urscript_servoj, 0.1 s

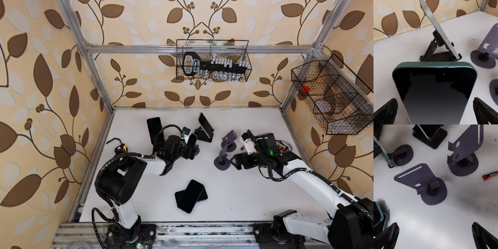R joints 18 67 44 -31 -11 4, 280 -173 128, 49 39 -78, 37 -90 -22, 93. L joints -32 98 41 29 1 0, 390 63 100, 75 -48 -45, -54 -84 1, 93. Camera -162 77 885, 65 -1 -76, -1 -100 0
servoj([0.3121, 1.1764, 0.7744, -0.5405, -0.1949, 0.0772]) # right
rq_move(1) # right
servoj([-0.5532, 1.7136, 0.7223, 0.5144, 0.0107, 0.0009]) # left
rq_move(1) # left

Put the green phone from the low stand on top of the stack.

servoj([0.3148, 1.1766, 0.7763, -0.5448, -0.1941, 0.0800]) # right
servoj([-0.5532, 1.7136, 0.7223, 0.5162, 0.0101, 0.0003]) # left
rq_move(11) # left
